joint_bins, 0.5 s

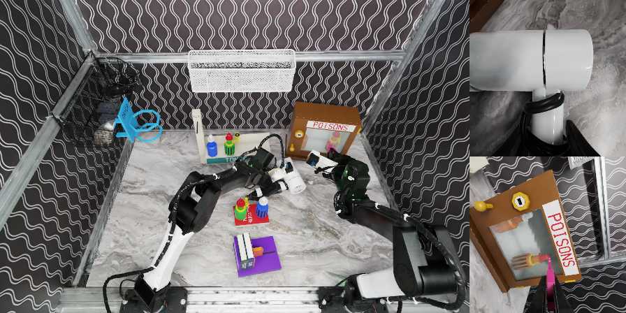R joints 3 83 35 41 3 -70, 437 -289 211, 99 0 -13, 12 -34 93, 6. L joints -41 135 101 -21 21 27, 402 -113 33, 18 -62 -77, -96 -28 0, 43. Camera -122 51 888, 62 1 -78, 0 -100 -1

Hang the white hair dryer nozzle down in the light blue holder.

128 128 128 128 128 128 0 143 109 130 100 135 141 0
